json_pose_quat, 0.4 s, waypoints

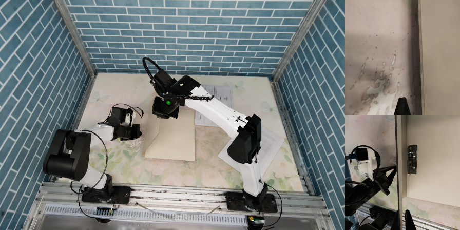R 282 90 224, 16 40 -90, -2 -91 -41, 5. L 293 203 38, 40 -41 -82, -2 -90 44, 0. Camera -181 3 906, 56 4 -82, 5 -100 -1
{"right": {"position": [0.282, 0.090, 0.224], "rotation": [0.208, -0.975, 0.026, -0.079], "gripper": 0.005}, "left": {"position": [0.293, 0.203, 0.038], "rotation": [0.223, 0.953, 0.039, 0.202], "gripper": 0.000}}

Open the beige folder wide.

{"right": {"position": [0.291, 0.095, 0.215], "rotation": [0.182, -0.978, 0.019, -0.096], "gripper": 0.000}, "left": {"position": [0.288, 0.200, 0.029], "rotation": [0.225, 0.953, 0.050, 0.196]}}
